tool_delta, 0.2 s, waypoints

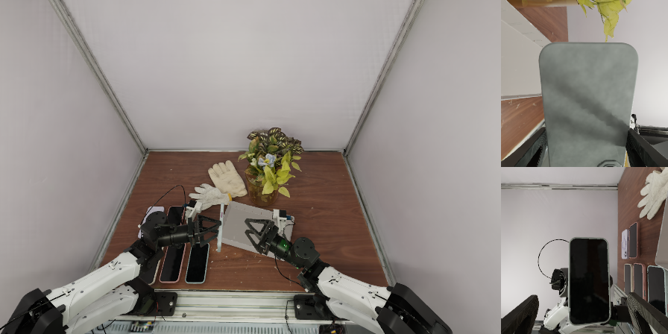R -19 665 304, -85 -5 52, -4 100 4, 87. L -127 672 306, 97 13 22, 15 -99 -4, 75. Camera 880, -2 76 65, 100 2 0

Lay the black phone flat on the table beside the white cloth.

R505522494492499502499 L523475483525493502459
